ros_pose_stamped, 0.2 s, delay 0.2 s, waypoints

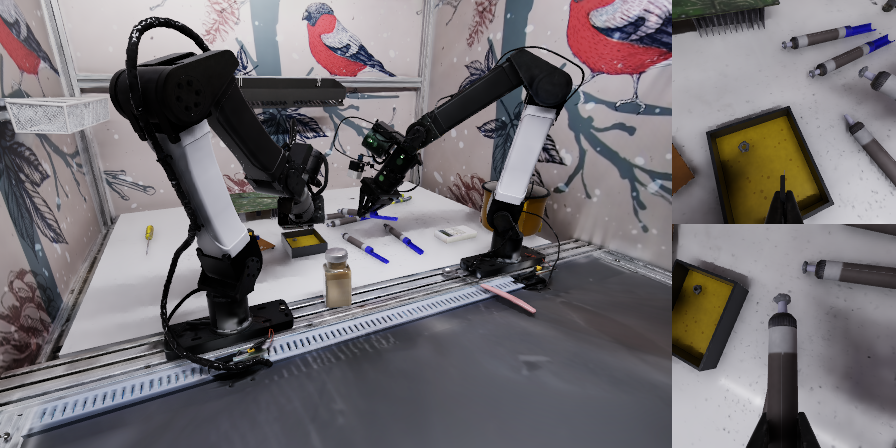R 245 -69 87, 38 38 -84, 37 -90 -23, 18. L 244 88 82, 68 -35 -64, -39 -92 9, 3. Camera -511 336 390, 85 -37 -37, -40 -92 0
right_pose: {position: {x: 0.2449, y: -0.0688, z: 0.0870}, orientation: {x: -0.947, y: -0.159, z: -0.228, w: 0.161}}
right_gripper: {position: 0.0179}
left_pose: {position: {x: 0.2436, y: 0.0882, z: 0.0823}, orientation: {x: 0.890, y: -0.163, z: 0.407, w: 0.124}}
left_gripper: {position: 0.0027}

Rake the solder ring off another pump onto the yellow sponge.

right_pose: {position: {x: 0.2365, y: -0.0379, z: 0.0870}, orientation: {x: -0.917, y: -0.285, z: -0.097, w: 0.261}}
right_gripper: {position: 0.0000}
left_pose: {position: {x: 0.2440, y: 0.0884, z: 0.0821}, orientation: {x: 0.890, y: -0.165, z: 0.407, w: 0.123}}
left_gripper: {position: 0.0000}
